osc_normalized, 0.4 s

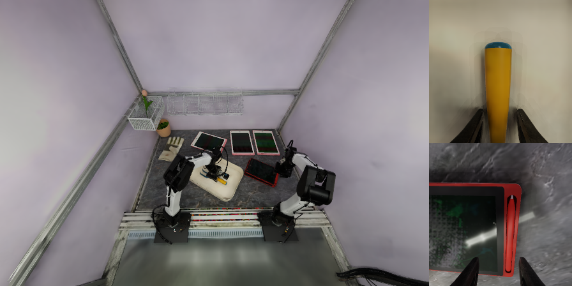R 264 -384 53, 3 7 -100, -49 -87 -7, 44. L 252 41 21, -21 -29 -93, -85 53 3, 34. Camera -110 62 879, 63 -1 -78, -1 -100 0

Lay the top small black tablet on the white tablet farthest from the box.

[0.000, 0.000, 0.000, 0.000, 0.000, 0.000, 0.02, 0.051, -0.087, 0.425, -0.015, 0.011, 0.165, 0.23]
